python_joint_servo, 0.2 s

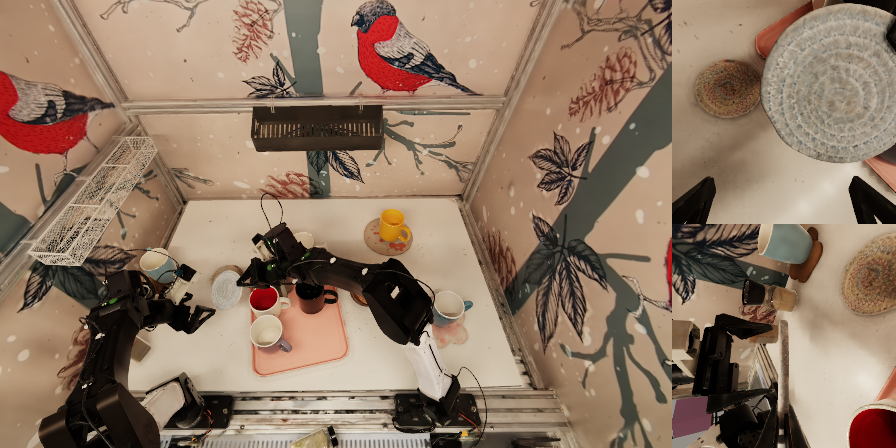R joints 51 120 90 -5 -40 49, 275 197 160, -11 89 -44, 30 -39 -87, 5. L joints 28 59 39 -50 38 51, 229 310 124, 49 -41 -77, -53 -84 11, 92. Camera -127 -65 877, 65 1 -76, -1 -100 -1
right.servo_j([0.882, 2.100, 1.569, -0.087, -0.703, 0.862])
right.gripper.move(0.005)
left.servo_j([0.494, 1.037, 0.682, -0.880, 0.655, 0.897])
left.gripper.move(0.092)

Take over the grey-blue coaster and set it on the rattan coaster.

right.servo_j([0.812, 1.965, 1.474, -0.141, -0.744, 0.818])
right.gripper.move(0.002)
left.servo_j([0.449, 1.066, 0.700, -0.888, 0.600, 0.895])
left.gripper.move(0.093)
